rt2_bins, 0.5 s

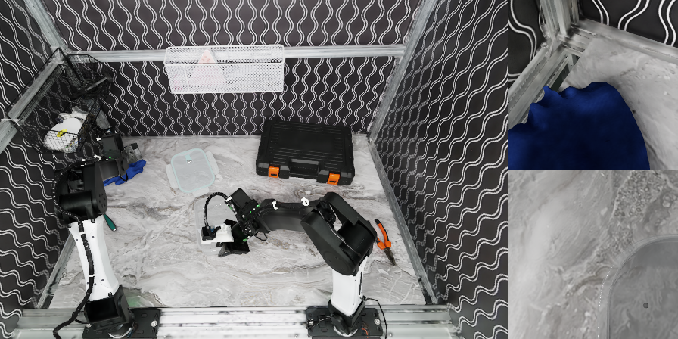R 196 43 51, -18 64 -75, 97 25 -2, 30. L 603 469 57, 75 36 -56, 43 -90 0, 92. Camera -156 -72 869, 64 1 -77, -1 -100 -2

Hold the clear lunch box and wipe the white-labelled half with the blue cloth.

0 128 128 128 128 128 128 173 129 129 90 123 138 128 1
